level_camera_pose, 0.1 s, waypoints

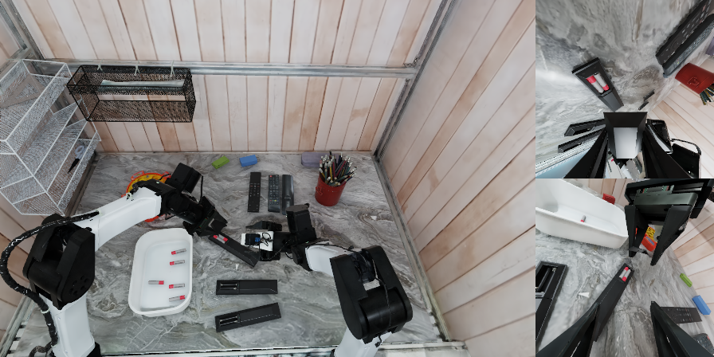R -27 794 422, -85 45 28, 5 -45 89, 66. L -119 779 458, 62 78 6, 60 -52 61, 40. Camera 879, 3 77 64, 100 -3 0
R493698355415545528505455589066 L470695365562578506560448561040

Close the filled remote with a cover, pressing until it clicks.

R494701354424556532520473594066 L469700364541591502562470572034
